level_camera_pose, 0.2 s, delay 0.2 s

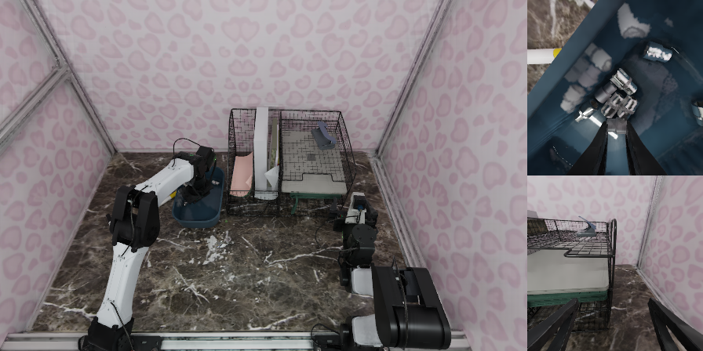R 277 717 498, 15 4 99, 99 -5 -15, 88. L -241 856 608, -17 97 17, 71 0 70, 23. Camera 879, 1 76 65, 100 -1 0
R569679374515504599599495485088 L440714402483597517571500570023

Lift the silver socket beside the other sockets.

L451691396504596529591485538000
